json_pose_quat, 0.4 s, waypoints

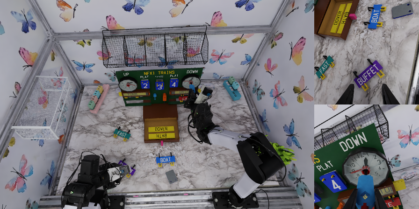R 464 -147 247, 100 1 -1, 1 -92 -40, 25. L 122 212 124, 43 -52 -74, -90 -28 -33, 40. Camera -89 36 945, 57 0 -82, -3 -100 -2
{"right": {"position": [0.464, -0.147, 0.247], "rotation": [0.148, -0.694, 0.143, -0.690], "gripper": 0.025}, "left": {"position": [0.122, 0.212, 0.124], "rotation": [0.065, 0.719, -0.595, 0.354], "gripper": 0.040}}

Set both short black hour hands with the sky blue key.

{"right": {"position": [0.464, -0.148, 0.247], "rotation": [0.296, -0.650, 0.287, -0.638], "gripper": 0.014}}
